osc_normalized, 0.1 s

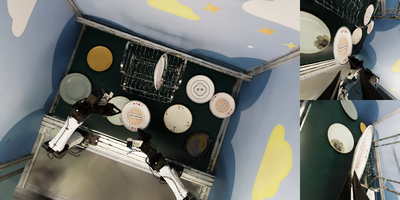R 177 -41 172, 49 66 -57, 73 5 68, 5. L 241 112 291, 11 -70 -70, 32 -64 70, 42. Camera 292 -72 1457, 7 3 -100, 34 -94 0

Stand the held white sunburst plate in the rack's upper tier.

[-0.001, 0.002, -0.003, 0.000, 0.000, 0.000, 1.00, 0.000, 0.000, 0.000, 0.000, 0.000, 0.000, 0.11]
